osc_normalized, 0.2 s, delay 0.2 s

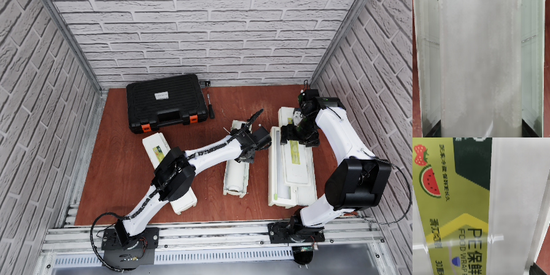R 303 -322 146, 6 -1 -100, -14 -99 0, 88. L 307 -119 58, 38 -7 -92, -22 -97 -2, 64. Camera -98 44 878, 51 -3 -86, -4 -100 1

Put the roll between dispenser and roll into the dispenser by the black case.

[0.000, 0.000, 0.000, 0.000, 0.000, 0.000, 0.04, -0.009, 0.001, -0.019, 0.000, 0.000, 0.000, 0.53]
